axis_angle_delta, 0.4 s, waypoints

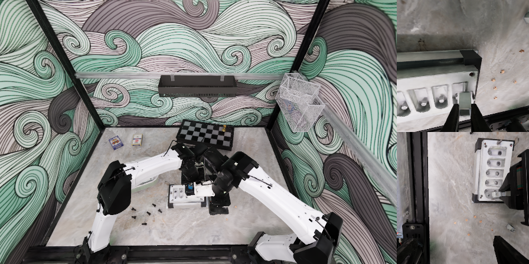R 144 -118 217, 0 25 -97, 100 7 2, 90. L 256 -70 102, -6 -25 -97, 8 -97 25, 14. Camera -123 -65 854, 69 -1 -72, 0 -100 1

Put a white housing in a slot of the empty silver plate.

right position: 0.0 0.0 0.0; rotation: -0.61 -0.37 -0.70 0.1; gripper: 9.1
left position: 0.2 0.3 -1.1; rotation: 0.81 0.59 -0.03 0.9; gripper: 0.0
